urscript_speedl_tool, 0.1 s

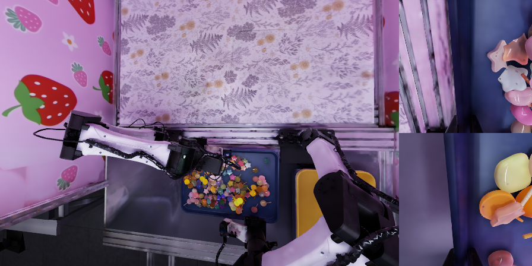R 94 615 -314, 6 100 4, 2 -4 100, 11. L -95 615 -54, 7 100 2, -3 2 -100, 11. Camera 701, -17 98 2, 98 17 0

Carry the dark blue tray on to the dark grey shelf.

speedl(in_tool([0.002, -0.093, 0.017, -0.04, -0.03, 0.04]), a=5) # right
rq_move(255) # right
speedl(in_tool([-0.002, 0.096, 0.014, 0.03, 0.00, -0.03]), a=5) # left
rq_move(255) # left
